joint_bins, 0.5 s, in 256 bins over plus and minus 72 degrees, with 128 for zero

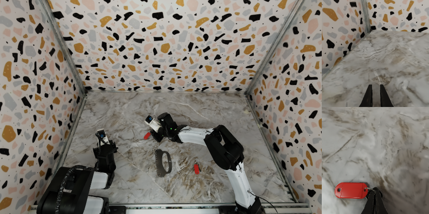R joints 42 131 85 1 -8 -12, 415 99 16, 44 57 -69, 83 -56 6, 4. L joints -8 80 7 57 -30 -3, 322 347 96, 89 39 -24, 38 -92 -9, 12. Camera -115 75 875, 64 -2 -77, -1 -100 2

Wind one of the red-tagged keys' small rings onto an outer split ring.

134 132 147 100 148 131 0 128 128 128 128 128 128 31
